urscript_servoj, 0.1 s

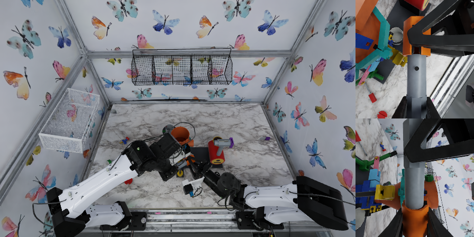R joints 68 74 19 56 21 -85, 196 7 209, 70 72 0, 7 -8 99, 33. L joints -54 72 75 -69 3 4, 158 80 222, 21 -35 -91, -86 -51 0, 24. Camera -114 60 881, 63 0 -77, -1 -100 0
servoj([1.1829, 1.2941, 0.3268, 0.9753, 0.3750, -1.4752]) # right
rq_move(164) # right
servoj([-0.9417, 1.2486, 1.3009, -1.2024, 0.0477, 0.0741]) # left
rq_move(189) # left

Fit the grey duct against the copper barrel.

servoj([1.1835, 1.2907, 0.3251, 0.9817, 0.3707, -1.4754]) # right
rq_move(194) # right
servoj([-0.9351, 1.2859, 1.3373, -1.2007, 0.0588, 0.0780]) # left
rq_move(219) # left
